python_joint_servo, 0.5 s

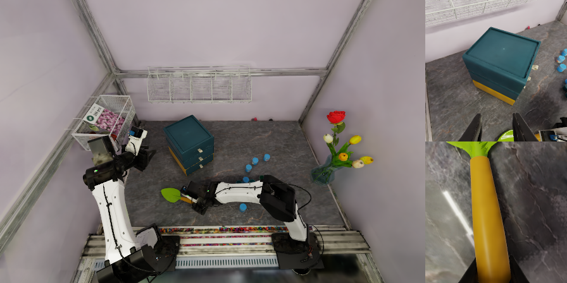R joints 70 121 83 -33 4 6, 171 125 17, 16 28 -95, 88 -48 1, 24. L joints 26 59 73 -57 45 34, 281 306 331, 75 -42 -51, -48 -88 1, 34. Camera -126 70 891, 62 -2 -78, -2 -100 1
right.servo_j([1.220, 2.114, 1.441, -0.582, 0.068, 0.109])
right.gripper.move(0.024)
left.servo_j([0.453, 1.036, 1.269, -1.000, 0.783, 0.598])
left.gripper.move(0.034)

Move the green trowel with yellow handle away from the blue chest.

right.servo_j([1.221, 2.105, 1.429, -0.571, 0.065, 0.111])
right.gripper.move(0.042)
